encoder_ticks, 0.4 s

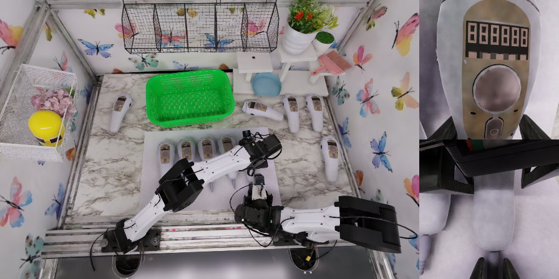R joints 75 78 15 -6 52 62, 173 -152 21, 81 3 -58, 4 -100 1, 17. L joints -61 139 119 -55 -7 -66, 272 -153 39, 25 -18 -95, 6 -98 20, 62. Camera -39 40 894, 44 -3 -90, -3 -100 2
2907,2934,2222,1983,2638,2755,17,1351,3626,3407,1425,1965,1296,62

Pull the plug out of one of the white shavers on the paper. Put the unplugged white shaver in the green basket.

2904,2938,2221,1985,2639,2752,0,1351,3626,3398,1432,1959,1296,12
